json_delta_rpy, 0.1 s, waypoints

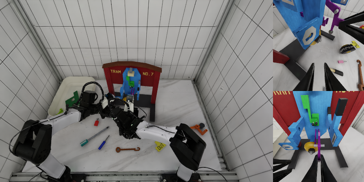R 357 -33 186, 94 -13 -32, -14 -99 -2, 6. L 368 72 129, 35 -77 -53, -89 -46 8, 24. Camera -120 -62 880, 64 0 -76, 0 -100 0

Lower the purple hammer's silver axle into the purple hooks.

{"right": {"position": {"x": 2.4, "y": 5.2, "z": -11.4}, "rotation": {"roll": -0.8, "pitch": 1.2, "yaw": 1.6}, "grip": 0.00}, "left": {"position": {"x": 0.2, "y": 0.3, "z": 0.0}, "rotation": {"roll": 0.0, "pitch": 0.3, "yaw": -0.3}}}
